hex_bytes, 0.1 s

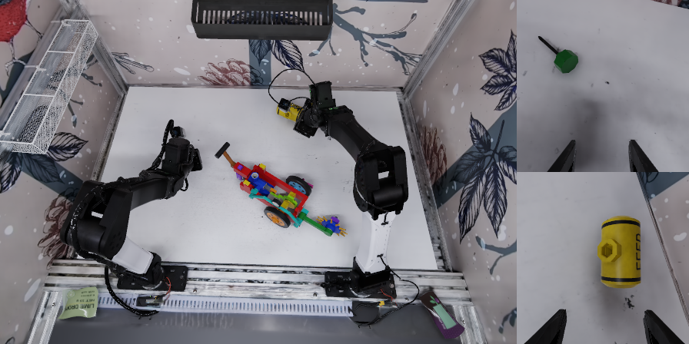R 142 808 619, -23 77 59, 42 -47 78, 67. L -239 852 505, 2 65 76, 99 -13 9, 44. Camera 908, -1 89 45, 100 1 0

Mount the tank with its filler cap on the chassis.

7F08098397F48027F346682F8008508BA7EE78786E
